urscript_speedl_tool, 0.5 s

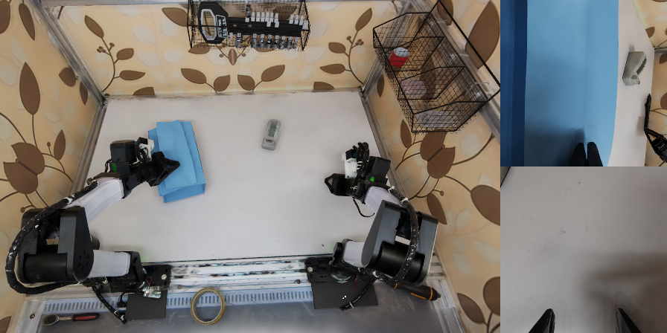R 291 832 433, -31 74 59, 94 31 10, 44. L -239 770 460, 58 59 56, 60 -78 19, 0. Camera 875, 0 86 51, 100 -1 0

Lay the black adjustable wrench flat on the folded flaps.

speedl(in_tool([-0.011, 0.116, 0.003, -0.18, -0.02, -0.04]), a=5) # right
rq_move(115) # right
speedl(in_tool([0.000, 0.000, 0.000, 0.00, 0.00, 0.00]), a=5) # left
rq_move(255) # left
